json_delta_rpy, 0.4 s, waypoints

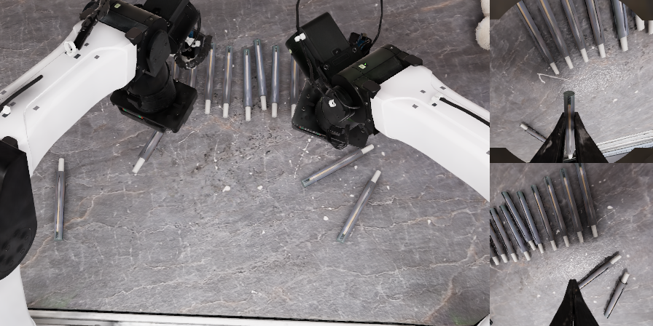R 333 -109 82, 25 5 -97, -33 -93 -13, 0. L 341 126 80, 1 -3 -100, -45 -89 2, 13. Camera 6 13 838, 33 -1 -94, -2 -100 0

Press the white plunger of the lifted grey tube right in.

{"right": {"position": {"x": -44.2, "y": 83.3, "z": -12.9}, "rotation": {"roll": 13.2, "pitch": -15.7, "yaw": -19.6}}, "left": {"position": {"x": 6.6, "y": -21.8, "z": 3.2}, "rotation": {"roll": 1.4, "pitch": -2.6, "yaw": 54.5}, "grip": 0.00}}
